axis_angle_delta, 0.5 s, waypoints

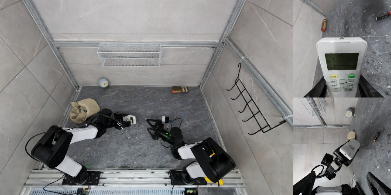R 261 -80 159, 57 82 -5, -4 -3 -100, 96. L 339 63 107, 51 -72 -47, -70 -3 -71, 53. Camera -127 -60 893, 64 -1 -77, 0 -100 1

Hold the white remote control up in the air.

right position: 0.0 0.3 0.9; rotation: 0.48 -0.88 0.01 1.9
left position: 0.8 -5.1 5.4; rotation: -0.09 -0.91 -0.40 42.4; gripper: 4.3
